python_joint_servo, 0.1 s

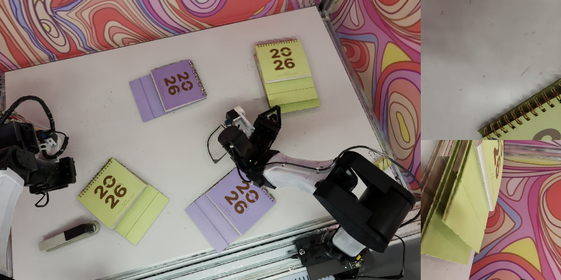R joints 34 109 46 13 74 -45, 376 -248 82, 68 -70 -21, 20 -10 97, 34. L joints 6 104 77 -60 -1 6, 342 342 71, 5 0 -100, 2 -100 0, 0. Camera 142 4 790, 28 -7 -96, -25 -97 0
right.servo_j([0.599, 1.910, 0.796, 0.234, 1.285, -0.791])
right.gripper.move(0.034)
left.servo_j([0.103, 1.823, 1.352, -1.048, -0.013, 0.101])
left.gripper.move(0.000)

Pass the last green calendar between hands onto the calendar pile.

right.servo_j([0.645, 1.881, 0.803, -0.008, 1.314, -0.614])
left.servo_j([0.097, 1.885, 1.297, -0.960, -0.016, 0.095])
